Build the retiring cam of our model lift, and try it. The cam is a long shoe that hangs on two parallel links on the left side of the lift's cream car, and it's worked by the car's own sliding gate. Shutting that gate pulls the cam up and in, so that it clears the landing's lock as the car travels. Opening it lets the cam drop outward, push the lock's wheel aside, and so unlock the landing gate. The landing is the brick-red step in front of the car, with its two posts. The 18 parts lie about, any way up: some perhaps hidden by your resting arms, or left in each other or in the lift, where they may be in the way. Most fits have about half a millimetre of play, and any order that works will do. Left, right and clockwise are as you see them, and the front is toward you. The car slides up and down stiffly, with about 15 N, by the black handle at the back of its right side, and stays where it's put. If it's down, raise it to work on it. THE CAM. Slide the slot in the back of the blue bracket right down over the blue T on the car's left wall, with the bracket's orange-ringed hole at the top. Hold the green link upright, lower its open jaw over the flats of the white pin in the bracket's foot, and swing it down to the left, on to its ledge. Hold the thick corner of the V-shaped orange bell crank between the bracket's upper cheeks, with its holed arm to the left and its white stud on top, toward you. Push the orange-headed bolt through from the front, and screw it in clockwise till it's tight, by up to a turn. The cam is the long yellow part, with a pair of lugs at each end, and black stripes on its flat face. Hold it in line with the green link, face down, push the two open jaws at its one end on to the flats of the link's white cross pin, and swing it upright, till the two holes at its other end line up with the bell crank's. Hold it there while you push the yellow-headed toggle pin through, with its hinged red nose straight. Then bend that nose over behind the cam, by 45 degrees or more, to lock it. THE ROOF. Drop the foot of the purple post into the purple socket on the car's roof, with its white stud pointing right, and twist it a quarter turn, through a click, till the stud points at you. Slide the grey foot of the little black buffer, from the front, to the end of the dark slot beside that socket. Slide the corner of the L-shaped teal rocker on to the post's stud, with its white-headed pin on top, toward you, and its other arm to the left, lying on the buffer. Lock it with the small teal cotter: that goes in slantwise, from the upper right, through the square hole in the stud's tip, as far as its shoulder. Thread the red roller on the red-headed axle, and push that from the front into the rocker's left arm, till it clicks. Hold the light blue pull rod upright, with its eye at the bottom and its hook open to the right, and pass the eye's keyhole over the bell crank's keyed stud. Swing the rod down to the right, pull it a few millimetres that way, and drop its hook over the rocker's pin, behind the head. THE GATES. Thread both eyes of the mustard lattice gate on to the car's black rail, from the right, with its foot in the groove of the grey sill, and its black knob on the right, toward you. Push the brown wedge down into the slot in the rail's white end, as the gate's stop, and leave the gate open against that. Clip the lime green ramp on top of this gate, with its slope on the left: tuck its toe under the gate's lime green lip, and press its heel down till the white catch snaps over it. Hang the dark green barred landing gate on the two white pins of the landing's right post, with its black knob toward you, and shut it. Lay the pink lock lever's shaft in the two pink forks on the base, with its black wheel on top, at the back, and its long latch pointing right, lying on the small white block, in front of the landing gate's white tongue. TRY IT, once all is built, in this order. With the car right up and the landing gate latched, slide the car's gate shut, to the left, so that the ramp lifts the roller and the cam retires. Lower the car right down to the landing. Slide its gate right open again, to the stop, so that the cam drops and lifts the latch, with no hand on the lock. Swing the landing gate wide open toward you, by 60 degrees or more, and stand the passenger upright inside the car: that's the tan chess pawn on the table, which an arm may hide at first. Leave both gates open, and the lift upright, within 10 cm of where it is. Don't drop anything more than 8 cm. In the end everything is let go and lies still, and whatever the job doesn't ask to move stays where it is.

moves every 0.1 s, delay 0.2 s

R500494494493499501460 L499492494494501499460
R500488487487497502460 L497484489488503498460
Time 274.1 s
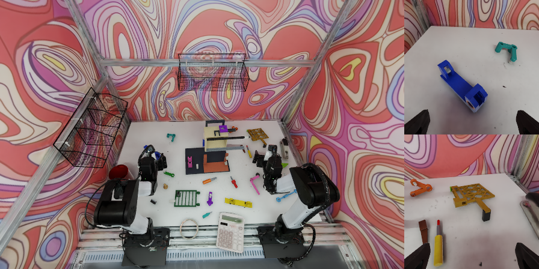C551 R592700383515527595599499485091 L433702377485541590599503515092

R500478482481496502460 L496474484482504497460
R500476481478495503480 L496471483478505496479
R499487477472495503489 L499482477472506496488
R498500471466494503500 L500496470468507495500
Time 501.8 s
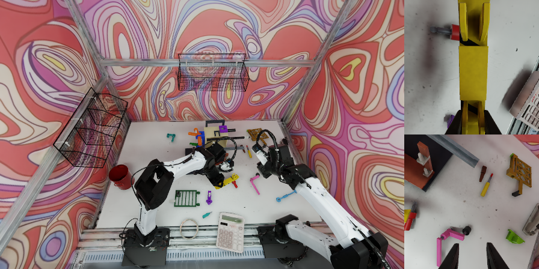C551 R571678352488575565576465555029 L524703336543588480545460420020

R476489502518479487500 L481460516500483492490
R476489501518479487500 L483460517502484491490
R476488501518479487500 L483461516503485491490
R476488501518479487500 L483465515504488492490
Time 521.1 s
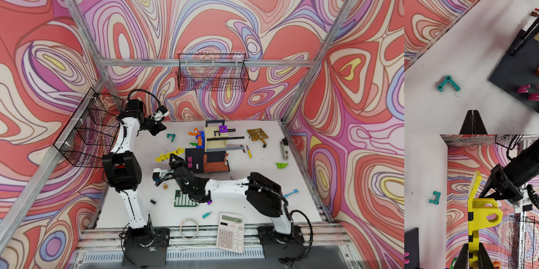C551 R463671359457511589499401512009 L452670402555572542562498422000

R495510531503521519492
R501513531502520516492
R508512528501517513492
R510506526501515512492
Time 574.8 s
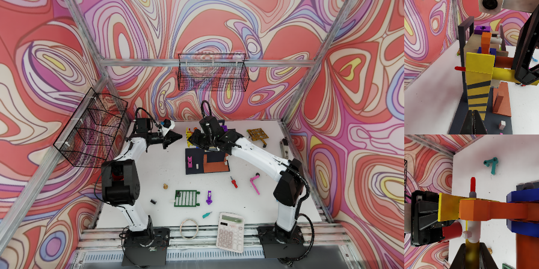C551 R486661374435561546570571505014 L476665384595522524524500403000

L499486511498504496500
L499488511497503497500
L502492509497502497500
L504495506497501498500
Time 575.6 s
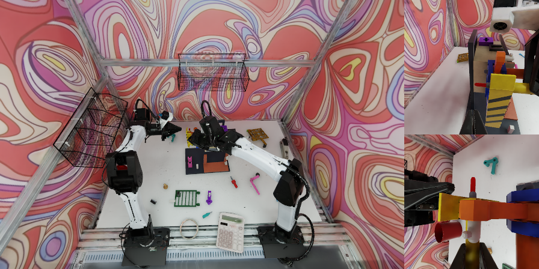C551 R486661374435561546570571506014 L475660392596520520520502402000

L512501499
L509500498
L506498497
L503496497
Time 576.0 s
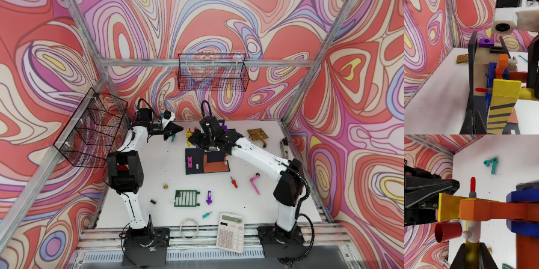C551 R486661374435561546570571506014 L478660392596519519519500402000

L502496497
L502496496
L502496496
L502496496
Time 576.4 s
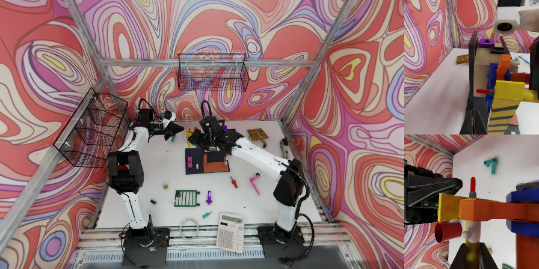C551 R486661374435561546570571506014 L478661393596519519519500402000

L502495496
L501496497
L500498499
hold
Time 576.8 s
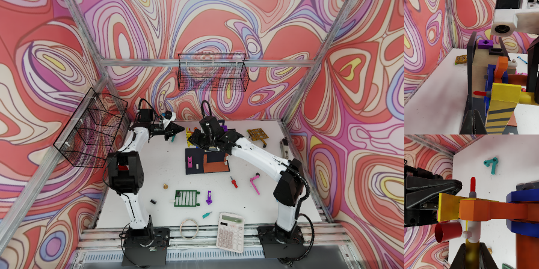C551 R486661374435561546570571506014 L479660391597519518519499402000

L500502501
hold
hold
L500502501
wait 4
L505501500
L510501500
L514500500
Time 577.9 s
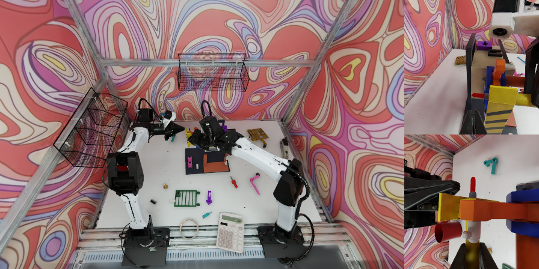C551 R486661374435561546570571506014 L479659391597519518519499402000

L514497500
L509493501
L506492501503499501500
L505493502503499501500
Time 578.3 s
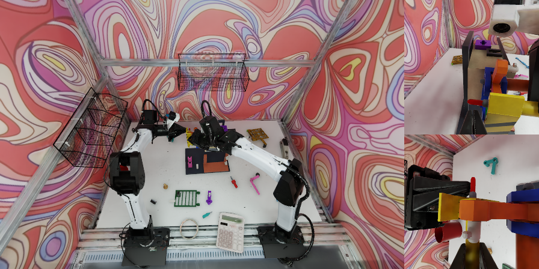C551 R486661374435561546570571506014 L484662391597519517517496402000

L505496501
L507497500
L509498499
L510498499
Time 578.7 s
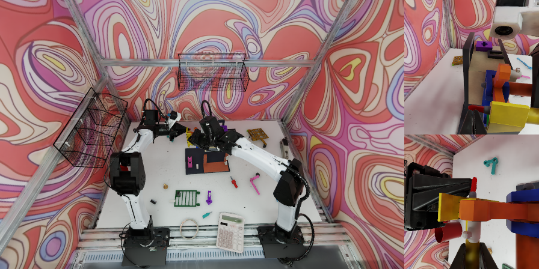C551 R486661374435561546570571506014 L485661392597519517518497402000

L507495499
L504494499
L501493499
L500493499
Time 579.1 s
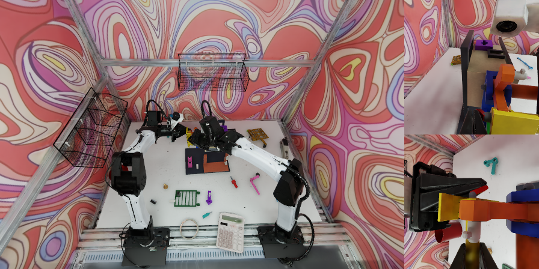C551 R486661374435561546570571506014 L487663392597520517518497402000

L500493499
L500493499
L500494499
L500496499
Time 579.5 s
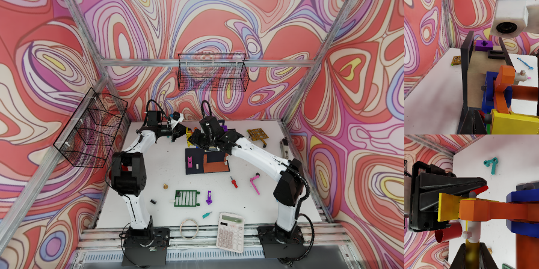C551 R486661374435561546570571506014 L487662392596520518518498402000

L500498499
hold
hold
hold
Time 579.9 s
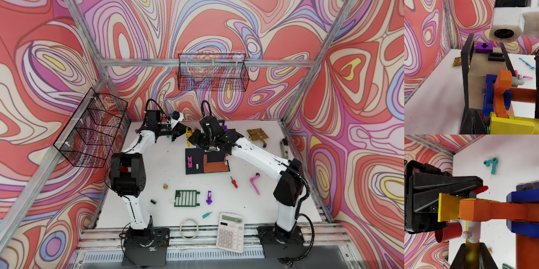C551 R486661375435561546570571506014 L487661392596520518519500402000

L503503498
L505505498
L506506497
L506505497
L506504497
L506502497
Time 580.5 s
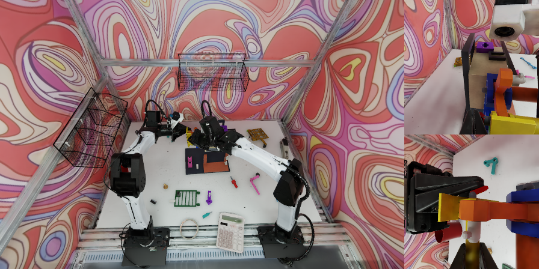C551 R486661374435561546570571506014 L487662392596519520520501402000

L506502497
L505502497
L505502497
L505502496
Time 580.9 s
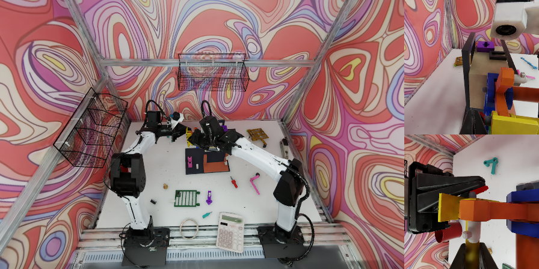C551 R486661374435561546570571506014 L487662392596520520520501402000

L504502496
L504502496
L504502496
L504502496
L503502496
L503501496
L503501497
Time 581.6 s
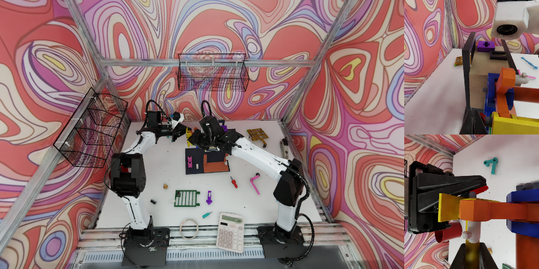C551 R486661374435561546570571506014 L488662392596520520520501402000

L503501497
L503501497
L503501497
L503501497
L503501497
L499499500
L495496504
L488494505
L483492505
L479492505
L476491505502500497500
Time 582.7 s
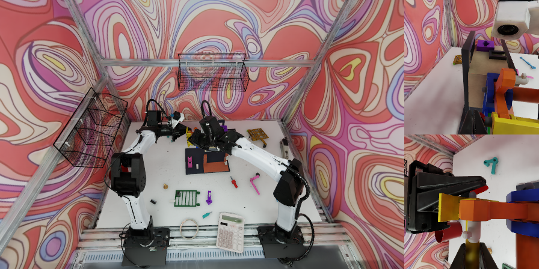C551 R486661374435561546570571506014 L488662392596521519520498402000

L475493507502500497500
L475495508502499498500
L475495510503498499500
L475496511503497499500
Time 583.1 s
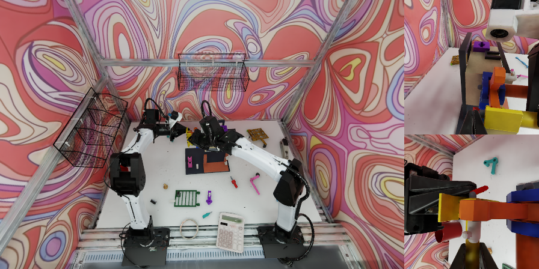C551 R486661374435561546570571506014 L485660390597520516517497401000

L475497511502497499500
L477498512502497499500
L479499512502497499500
L481500513502497500500
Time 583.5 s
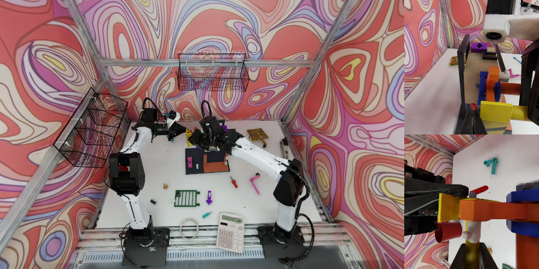C551 R486661374435561546570571506014 L483659389597520515516498401000

L482500513502497500500
L482500514502496499500
L482500513502496499500
L484501513502496500500
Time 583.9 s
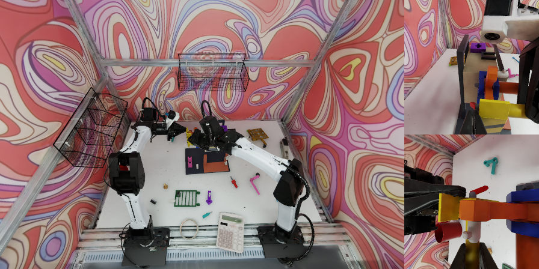C551 R486661374435561546570571506014 L483658389597519514515497401000

L489502511502497501500
L495501507
L499499503
hold
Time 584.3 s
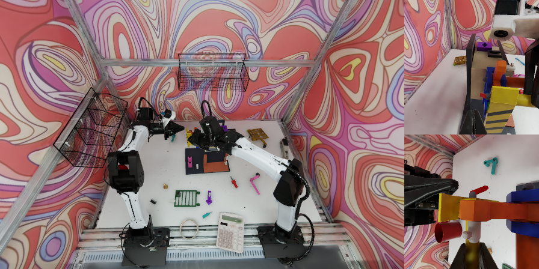C551 R486661374435561546570571506014 L479659392597518517518498402000

hold
hold
hold
R500501500501500500514
